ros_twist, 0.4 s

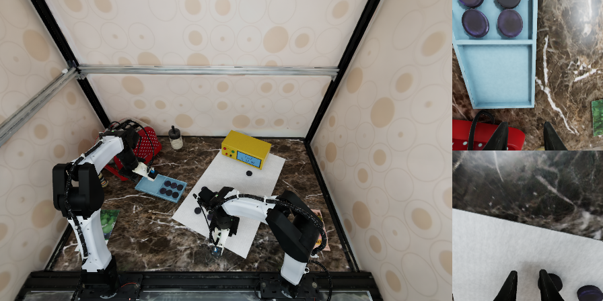R 177 -85 39, -3 -6 -100, 27 96 -6, 25. L 393 304 95, -2 0 -100, -95 32 2, 35. Camera -115 -70 845, 67 -2 -74, -1 -100 2

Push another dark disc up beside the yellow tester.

right_twist: {linear: {x: 0.025, y: 0.020, z: -0.035}, angular: {x: 0.01, y: -0.01, z: 0.02}}
right_gripper: {position: 0.026}
left_twist: {linear: {x: 0.000, y: 0.000, z: 0.000}, angular: {x: 0.00, y: 0.00, z: 0.00}}
left_gripper: {position: 0.036}
